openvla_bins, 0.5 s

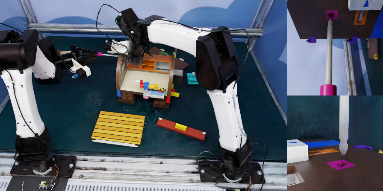R -44 -153 870, -17 18 97, 15 -97 20, 23. L -201 -170 890, 94 -26 23, 0 66 75, 13. Camera 686, 0 -68 -74

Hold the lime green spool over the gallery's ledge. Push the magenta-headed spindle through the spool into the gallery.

128 128 128 128 128 128 0 134 129 128 128 128 128 0
